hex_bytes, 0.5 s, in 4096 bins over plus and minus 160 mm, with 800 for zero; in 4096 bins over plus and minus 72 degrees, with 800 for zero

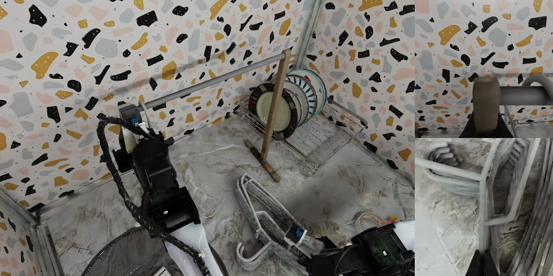R 260 776 223, -38 88 28, 60 0 80, 6. L -171 454 409, -50 1 86, 86 1 50, 17. Camera 870, 1 77 64, 100 -1 0

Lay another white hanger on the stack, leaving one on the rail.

7F17F68167FB801804FFF800800800800800800FFF
